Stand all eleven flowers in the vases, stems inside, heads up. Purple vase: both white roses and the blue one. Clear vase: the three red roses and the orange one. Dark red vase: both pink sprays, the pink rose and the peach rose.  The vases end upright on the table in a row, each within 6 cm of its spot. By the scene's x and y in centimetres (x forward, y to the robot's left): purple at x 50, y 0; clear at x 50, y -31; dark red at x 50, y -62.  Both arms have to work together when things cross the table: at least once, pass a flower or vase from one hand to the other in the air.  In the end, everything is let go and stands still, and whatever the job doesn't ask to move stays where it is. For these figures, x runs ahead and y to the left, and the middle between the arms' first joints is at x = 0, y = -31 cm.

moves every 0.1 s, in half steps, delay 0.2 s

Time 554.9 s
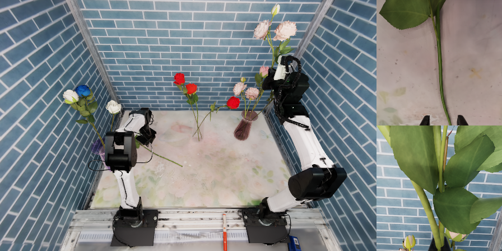C550 R594591413502490600600494498003 L441702381500600500559500580026

hold
R499518503502500499498 L499508503
R499536506 L499516506503500501500
R498566508 L498524504
R500586510 L497530507504498499500
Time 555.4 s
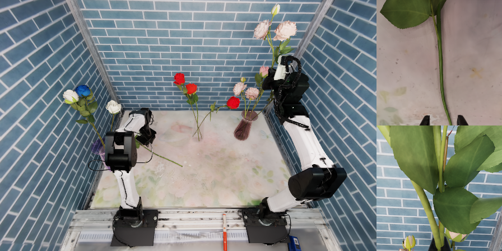C550 R594592413502490599600494498003 L441702380500600499559500580026

R499562503 L497524509
R499546496506500498498 L496524512507498500500
R498538494509500496498 L499526513507498500500
R498536494508500497498 L499524513
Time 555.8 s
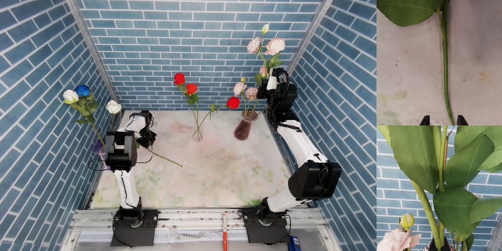C550 R594608416501496600600494498003 L441706379500600498559502581026

R494548495504502492498 L499526513
R487552495506502488498 L498526511
R489548495506504488498 L498522511
R476556497505504482498 L498522511
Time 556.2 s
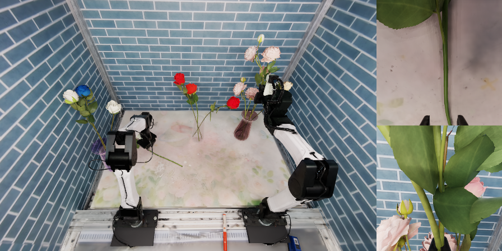C550 R594617417502496600600492498003 L441710379500600499558501581026

R472558498506504477498 L498524511
R476560500503506476498 L500522510
R474574501499506474498 L500522510
R471578501501506473498 L500520510504500499500
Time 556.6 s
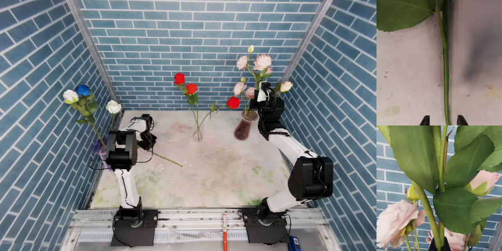C550 R589625417500494600599485499003 L441713379500600499558501581026

R478562496502506474498 L500516510
R486572497501506477498 L500516510
R488570496504506481498 L498518508
R493554493504504485498 L498514508
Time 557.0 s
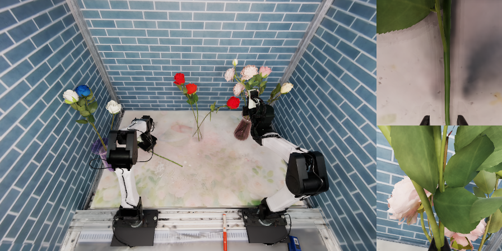C550 R583637417499495600596474499003 L441716379500600499558501581026

R495556493502504489498 L500514507
R500546493504504492498 L501510509
R502548492503504493499 L500510507
R500542493 L500508507
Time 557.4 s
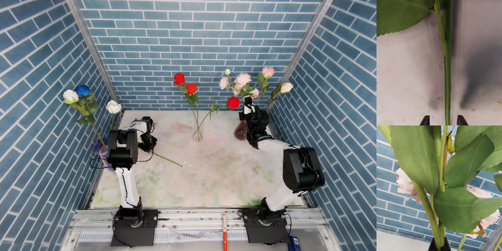C550 R582646417500495600594467499003 L440718379500600499558501581026

R500536493 L500508507
R502530492501502497498 L500508507
R502534492 L501508504
R503536493496500498498 L501508504
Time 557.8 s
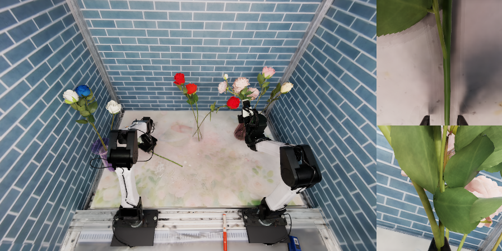C550 R582651417500494600594465497003 L440719379500600499558501581026

R503534493 L501508504502500499500
R503532493 L500506507
R500534493496500498498 L500506507
R500534493 L501504509
